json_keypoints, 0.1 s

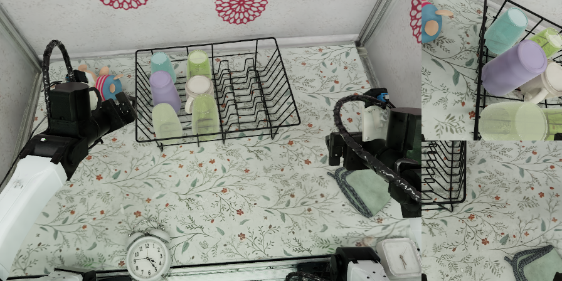R 246 -309 256, 70 0 -71, -1 -100 0, 93. L 394 208 212, 75 -23 -61, 9 -89 44, 92. Camera -40 -3 835, 47 -1 -88, -7 -100 -2
{"right": {"points": [161.8, -309.0, 341.8, 246.5, -253.0, 256.6, 245.9, -365.5, 256.3]}, "left": {"points": [303.1, 236.1, 285.6, 398.4, 158.2, 236.7, 388.8, 258.2, 187.1]}}

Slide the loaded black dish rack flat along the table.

{"done": true}
